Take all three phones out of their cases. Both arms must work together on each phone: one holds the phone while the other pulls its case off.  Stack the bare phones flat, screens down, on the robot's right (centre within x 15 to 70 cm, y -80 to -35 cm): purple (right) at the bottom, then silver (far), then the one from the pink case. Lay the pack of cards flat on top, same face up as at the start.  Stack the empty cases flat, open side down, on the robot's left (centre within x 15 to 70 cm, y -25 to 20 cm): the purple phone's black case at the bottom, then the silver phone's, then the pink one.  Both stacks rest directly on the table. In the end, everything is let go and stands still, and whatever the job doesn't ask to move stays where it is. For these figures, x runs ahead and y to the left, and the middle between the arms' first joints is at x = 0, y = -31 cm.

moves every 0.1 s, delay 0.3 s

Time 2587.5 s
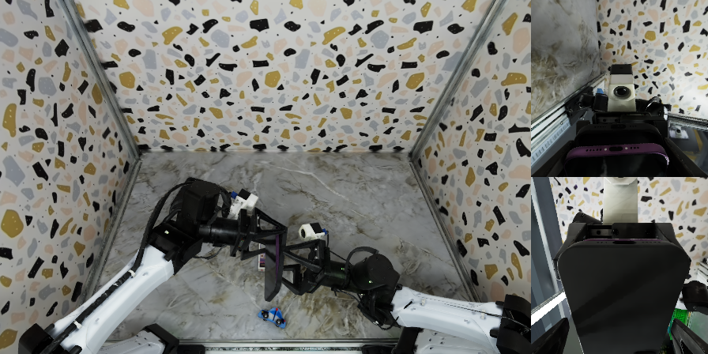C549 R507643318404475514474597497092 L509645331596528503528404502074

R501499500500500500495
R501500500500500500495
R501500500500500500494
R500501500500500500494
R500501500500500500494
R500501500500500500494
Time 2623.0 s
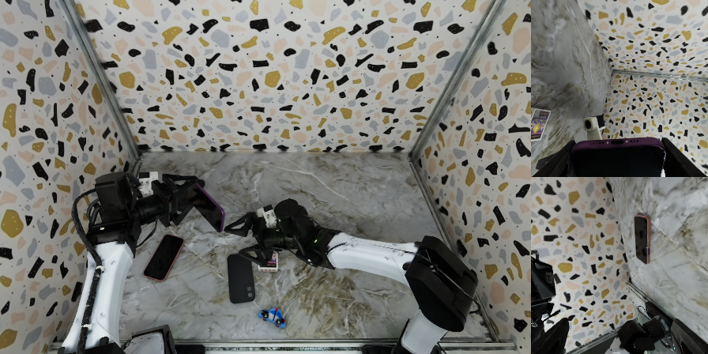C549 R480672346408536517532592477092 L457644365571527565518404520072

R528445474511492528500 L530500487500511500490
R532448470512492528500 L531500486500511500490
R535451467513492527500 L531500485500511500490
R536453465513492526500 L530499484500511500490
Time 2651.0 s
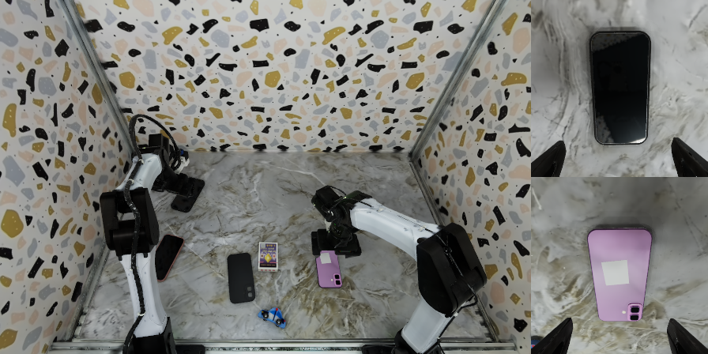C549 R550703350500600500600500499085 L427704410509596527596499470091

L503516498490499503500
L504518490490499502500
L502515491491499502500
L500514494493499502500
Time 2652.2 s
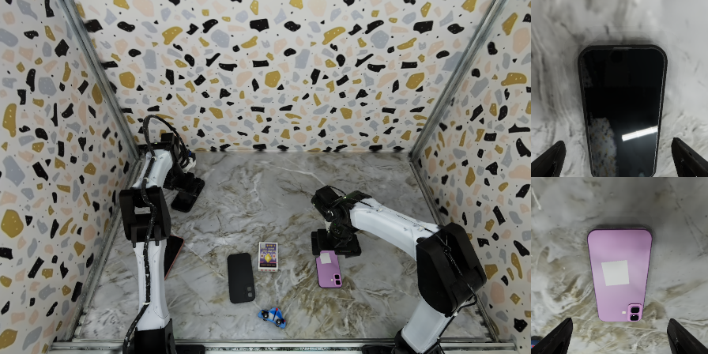C549 R550703350500600499600500499085 L428712416506598518595499470091

L501515491495499501500
L501514491495499501500
L501511492495499501500
L500507495497500501500
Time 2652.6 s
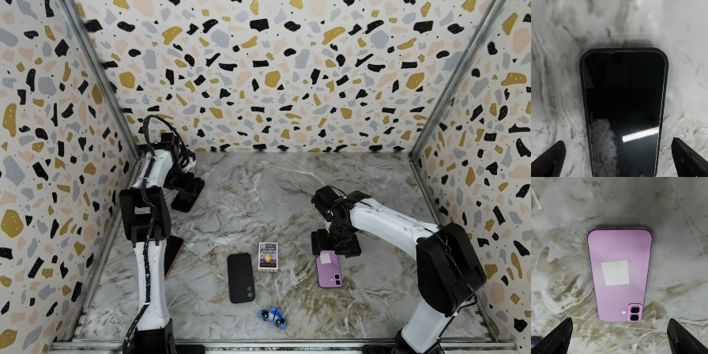C549 R550703350500600499600500499085 L428712416506598518596499470091

L500504496
L500501497
L500499498
L500498499
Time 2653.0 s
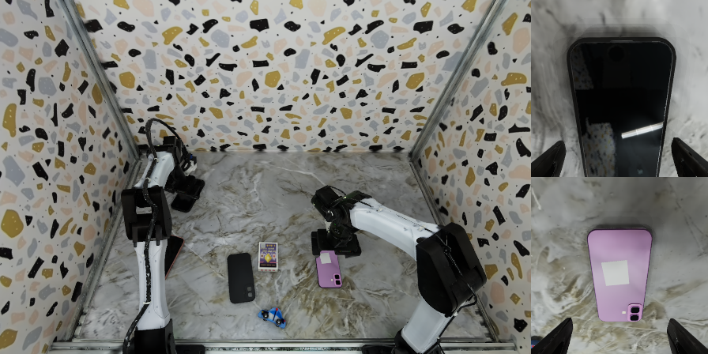C549 R550703350500600499600500499085 L428716414506599515596499471091

L500498499
hold
hold
hold
L500498501
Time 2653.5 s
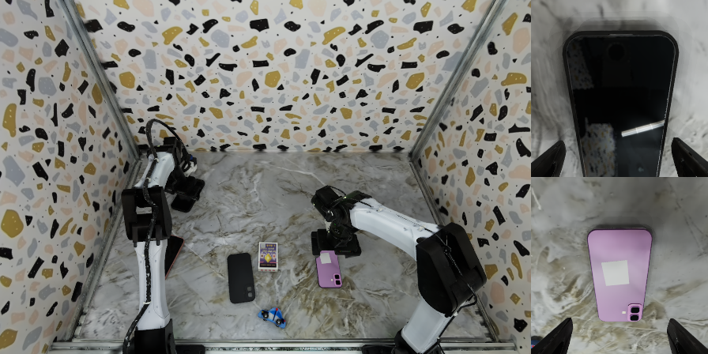C549 R550703350500600499600500499085 L428716414505599513596499471091

L500498501
L500498501
L500498501
L500501501
L500504502
L500504502
L500504502
L500504502
L500504502
L500504501
L500504500
L500503500
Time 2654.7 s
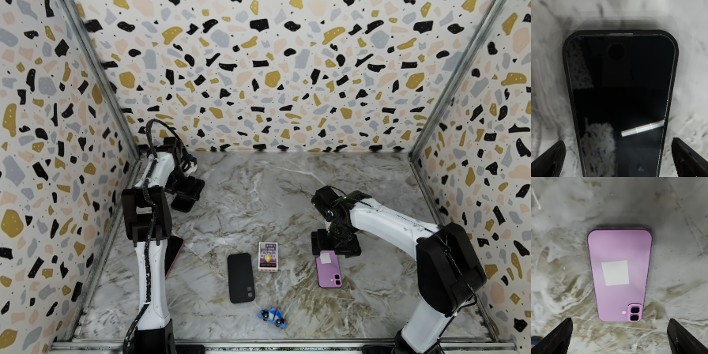C549 R550703350500600499600500499085 L428716414505599514596499471092

L500502500
hold
hold
hold
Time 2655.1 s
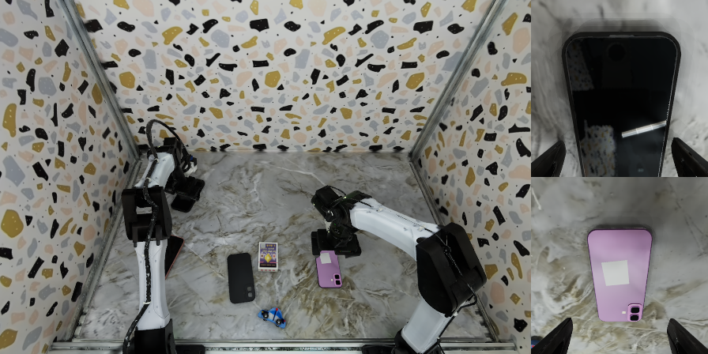C549 R550703350500600499600500499085 L428717414505599514596499471092

hold
hold
hold
hold
hold
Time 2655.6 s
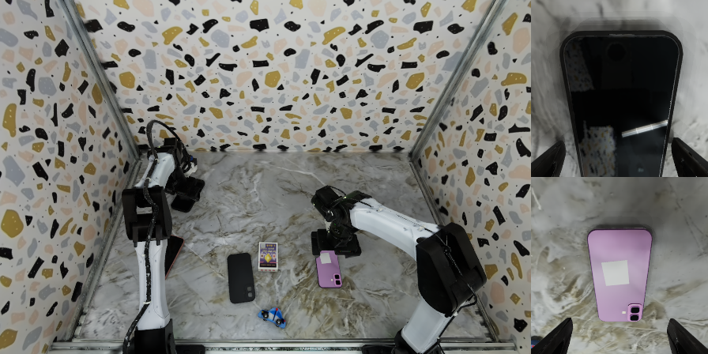C549 R550703350500600499600500499085 L428717414505599514596499471092

L500499500500500500463
L500499500500500500463
L500499500500500500481
L499499500500499501482
L499499500500499501482
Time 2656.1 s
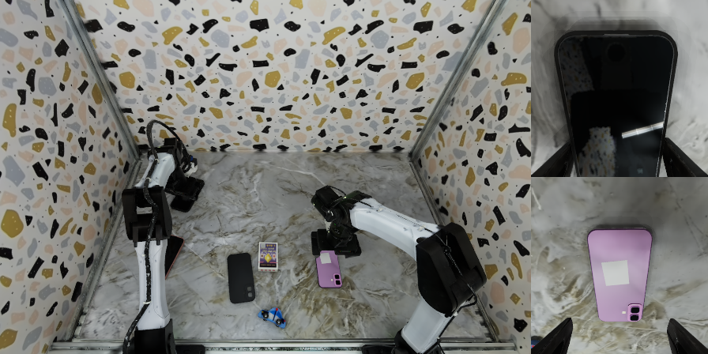C549 R550703350500600499600500499085 L428717414506599514596498471074

L499499500500500501482
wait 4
R494498501506495499460 L500490499
R488496502511490497460 L500480499
R483493502517486496463 L500470499
R484491502520485495483 L501462500
R488488503521486496491 L513460503505498499490
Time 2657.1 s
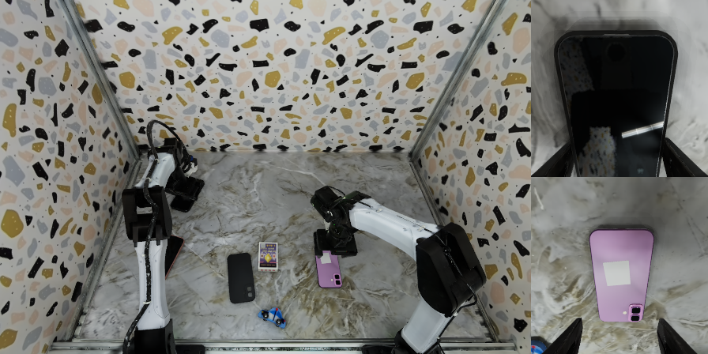C549 R549703350500600501600500501057 L428717414505599513596499471074

R489485506521488497500 L525462504507497499490
R492487507518491498500 L530465503507497499490
R492487506517492498500 L537459506511496499490
R492487505517492498500 L538452509515495499490
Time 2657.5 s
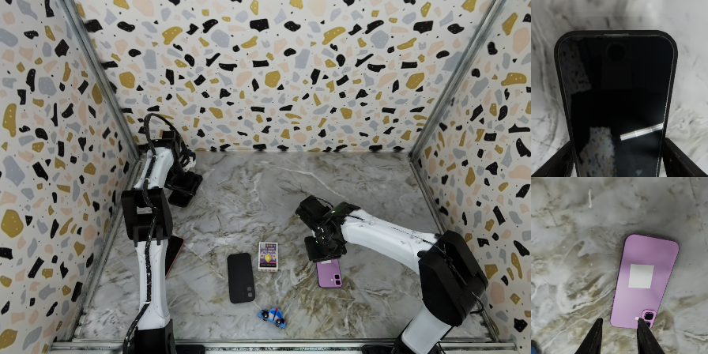C549 R541701348502599517598495518031 L429710414504599513596500471074

R491485504518491498500 L538447512518493499490
R495487504515494499500 L526452514517493499490
R494485505515495500500 L526454514518493497490
R493485504516495500500 L529457512518493497490
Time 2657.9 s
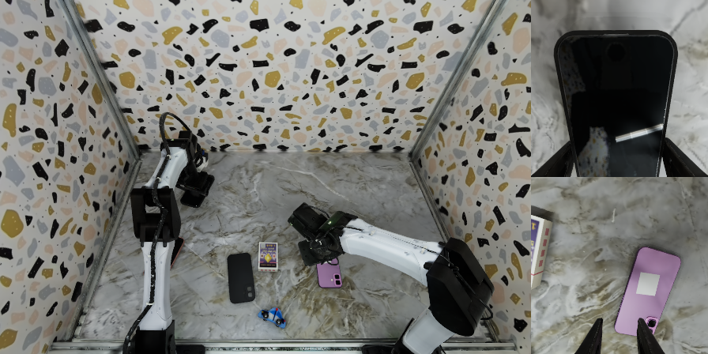C549 R537699348502595530595489528031 L441708413503599514596501472074

R490483503517493501500 L534455510519492496490
R493485503514495501500 L526455513518493497490
R493482504515496502500 L531451512520494495490
R492481503517496502500 L532451510521493493490
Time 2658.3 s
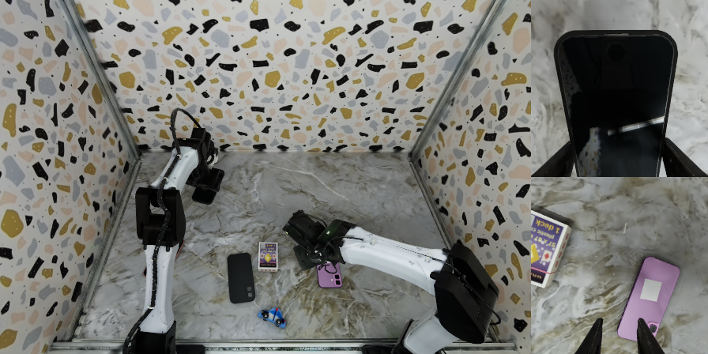C549 R533696347500592540592485535031 L451703413502597522597503476074

R489479499519494502500 L536450505521493492490
R492481501516496503500 L526452509520494493490
R492479502516497504500 L530450510521494492490
R492478501517496504500 L531450508521493491490
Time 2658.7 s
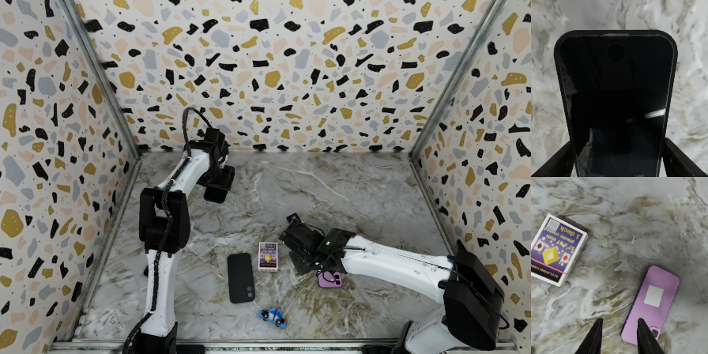C549 R529693346496587550589481541031 L461699412503595530598503479074

R490475499519495504500 L536449503521493490490
R492479500516497504500 L527451506519494491490
R492476500516498505500 L530449504520494489490
R492475499517498506500 L530448503521493488490
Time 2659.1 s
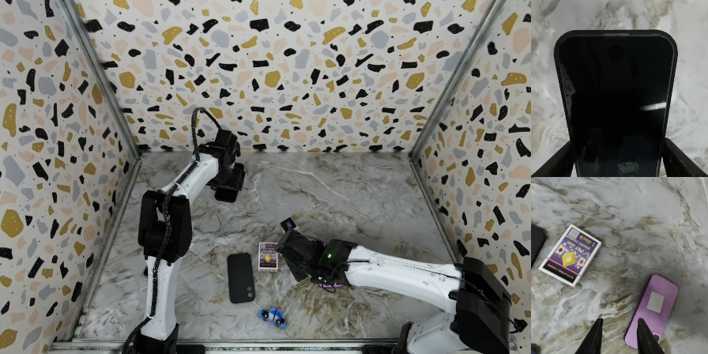C549 R525690343491581559586476545031 L471694410506592538599501483074

R491472495519496507500 L534448498522493486490
R493476498516498507500 L526450503520494488490
R493473498516499508500 L530447502521495486490
R493472496517499508500 L530446500521494485490
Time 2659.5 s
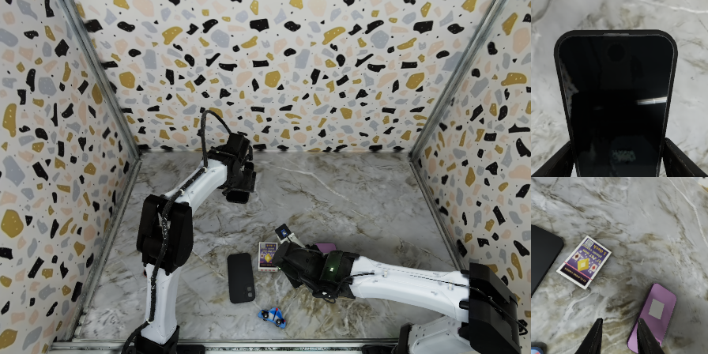C549 R521686340485573567583472549031 L481690406509589545599497486074

R492469492519498509500 L533445494521493483490
R495473495516499508500 L525448499520494485490
R496471495516500510500 L527446497520495483490
R497469492517500511500 L527445494520494481490
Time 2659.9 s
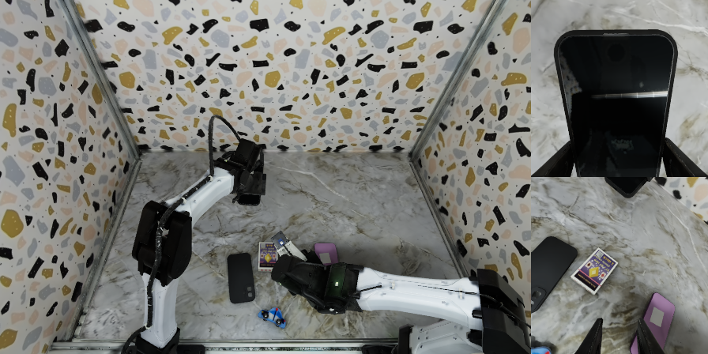C549 R517681336478564573580469551031 L490686401514584552599491488074

R497466488518499512500 L529444488520494480490
R498470492515500511500 L524446495519495482490
R500468492515502513500 L526444493519495480490
R502466488515502514500 L526445490519495478490
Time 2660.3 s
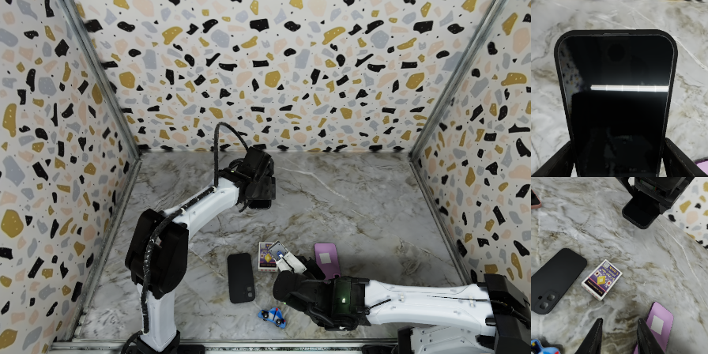C549 R514675331470554579578466553031 L498682395520579558598483490074

R503464482516501515500 L525446484518494476490
R506460478516501518500 L528443480518495474490
R510459478516502520500 L530439478519496472490
R513461479514503520500 L527439481518495472490
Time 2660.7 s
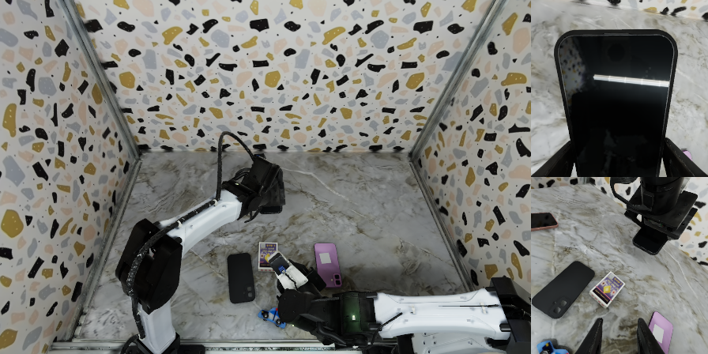C549 R511669325462542583577465553031 L505678387526573563596473491074

R518462479513504521500 L523441480517495471490
R523462478511505523500 L521441480516495470490
R526465478509506523500 L518444479515496470490
R532467479506507524500 L516443478514497470490
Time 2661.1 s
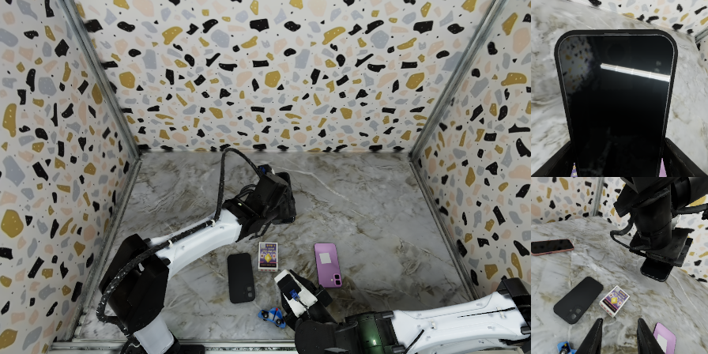C549 R511660314452526584578468554031 L513673376536565567591460490074

R537471481504508524500 L515443478513497469490
R541475482502508523500 L513444477512497468490
R533483492500509519500 L512444473511498466490
R523489502499510514500 L512444469510498464490
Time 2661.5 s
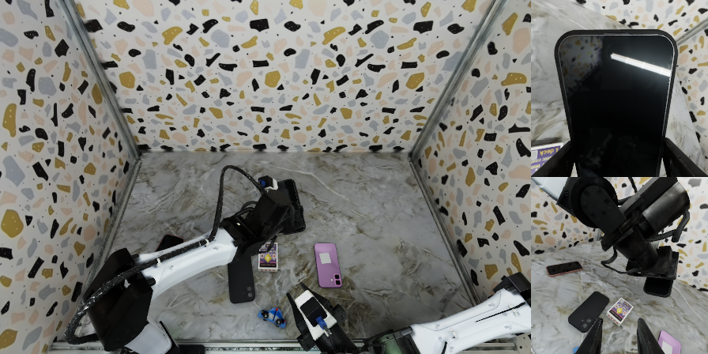C549 R516651304446510584581477554031 L518670366545556570583446490074

R515496508499509509500 L509445477510498468490
R511499508499507506500 L507444475509499466490
R509500506500505504500 L504445472507499464490
R508500506500505503500 L501449479507499468490
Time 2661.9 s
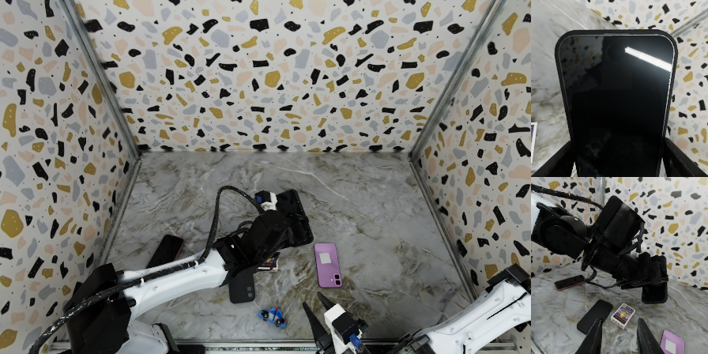C549 R523646298447501585584488553031 L521667354555546570572431489074

R507500505500504503500 L501449475505500467490
R505501504 L500448472504500464490
R504502503 L496451465502501461490
R502501502 L495450462501503460490
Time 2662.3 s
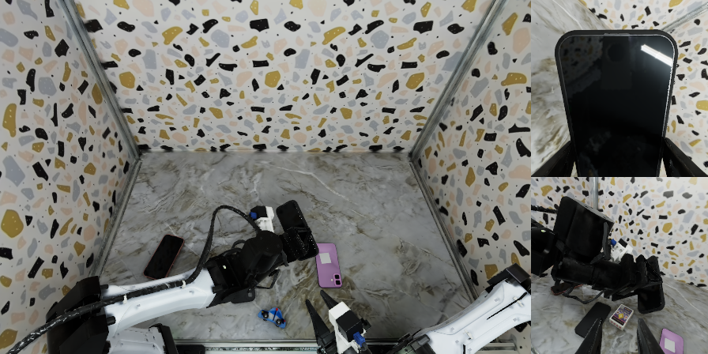C549 R524645299450499587586491550031 L523664344563536569558420489074

L496450478502501465490
L493451482501501466490
L492453483501501467490
L490457481500502469490
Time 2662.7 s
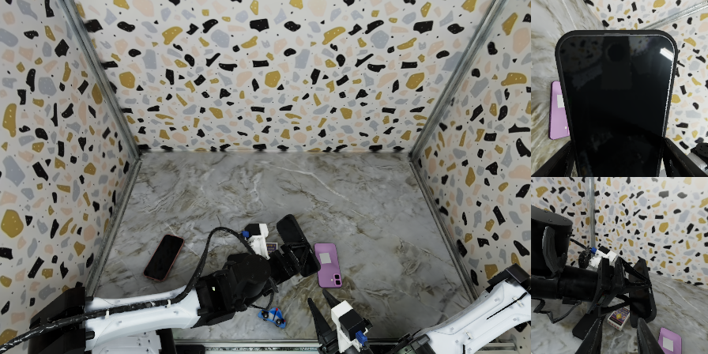C549 R525646300452499588587492548031 L522663332572526565541409491074

L493457485502501473490
L493456489502501474490
L493458490502501475490
L492460490501501476490
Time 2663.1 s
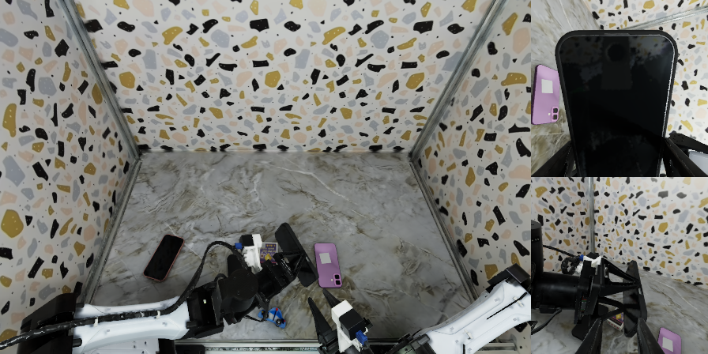C549 R525646300452499588587492548031 L520661326576517563526404495074

L492461490501501477490
L493461491502501477490
L492462491502501478490
L492463491502501478490
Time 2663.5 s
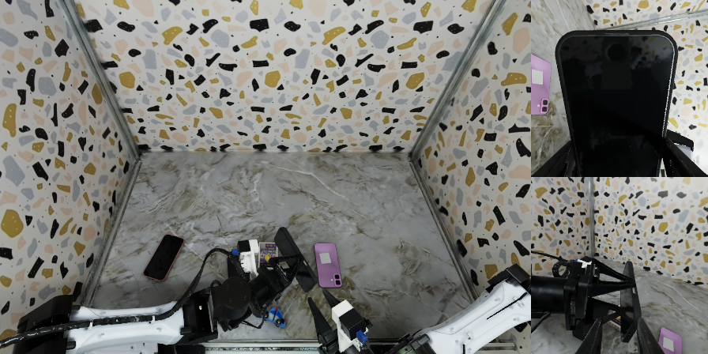C549 R525645300452499588587492548031 L519660323578512562518402497074

L493462492502501479490
L494462495503501480490
L494463498503500482490
L494464499503500483490
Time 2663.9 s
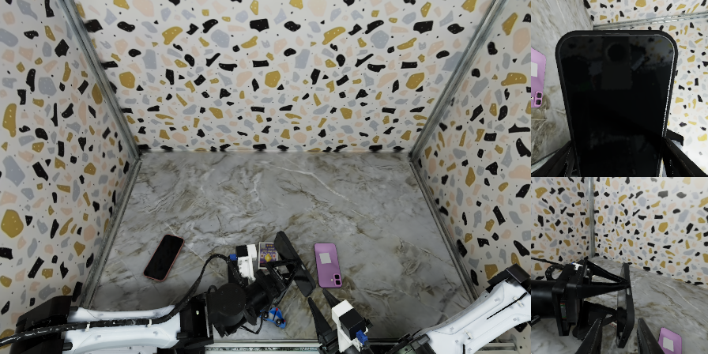C549 R525645300452499588587492548031 L519660320579509560512401499074

L494464499503500484490
L495464499504500484490
L495467499504500485490
L497474499503500488490
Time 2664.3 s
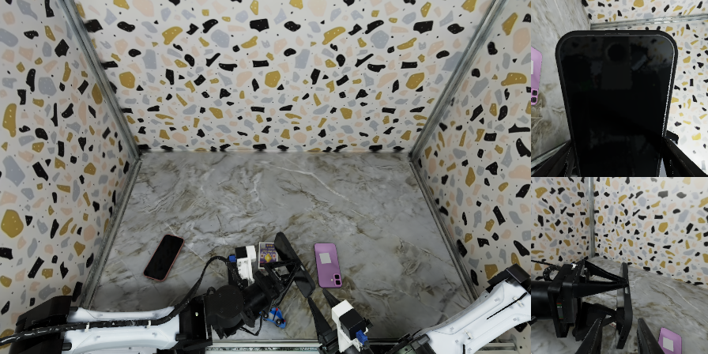C549 R525645300452499588587492548031 L518659320579507560509400500074

L498482499502500492490
L499487500501500494490
L500492500501501496490
L500496500
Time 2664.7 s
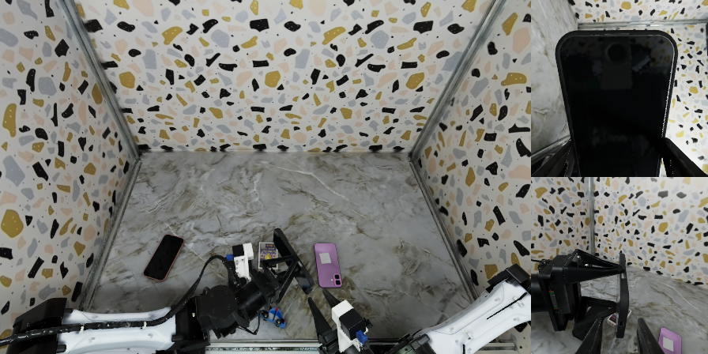C549 R525645300452499588587492548031 L517653319580498561499400498074

hold
L501502499
L501502499
L501502499
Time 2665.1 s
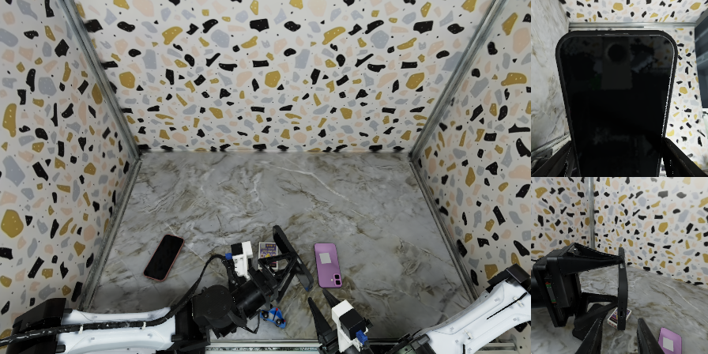C549 R525645300452499588587492548031 L517650319579493561494400497074

L501502499
L501502499
L501502500
L501502500
L500502500
L500502501
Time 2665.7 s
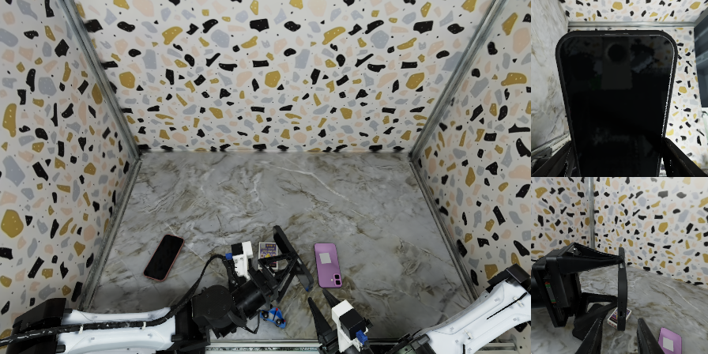C549 R525645300452499588587492548031 L517650319580493560494400497074

L500502501
L503503495
L506504489500499500490
L507505486
L507504486500498499490
L503500492501497497490
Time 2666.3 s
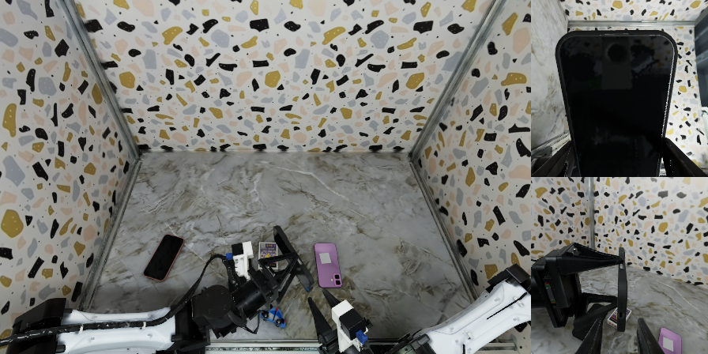C549 R525645300452499588587492548031 L517650319580493560494400497074

L500497498501496497490
L500496498501496497490
L501496496501497497490
L503498494501498498490
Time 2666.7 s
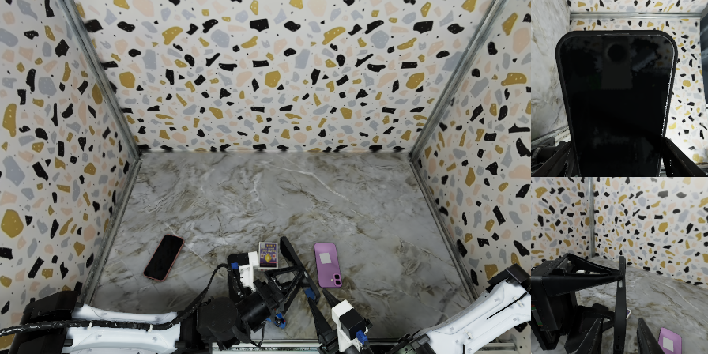C549 R525645300452499588587492548031 L520652313581494558495400498074

L503499493502498498490
L502499495502498499490
L501499497
hold
